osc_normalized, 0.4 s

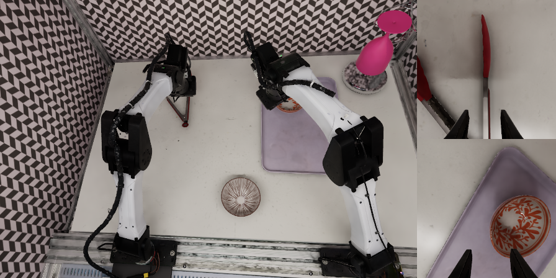R 471 -94 108, 33 -8 -94, 49 -83 25, 39. L 546 217 66, 45 1 -89, 0 -100 -1, 34. Camera -21 11 842, 43 13 -90, 5 -99 -12

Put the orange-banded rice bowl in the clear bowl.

[0.002, 0.001, 0.000, 0.000, 0.000, 0.000, 0.16, 0.000, 0.000, 0.000, 0.000, 0.000, 0.000, 0.27]
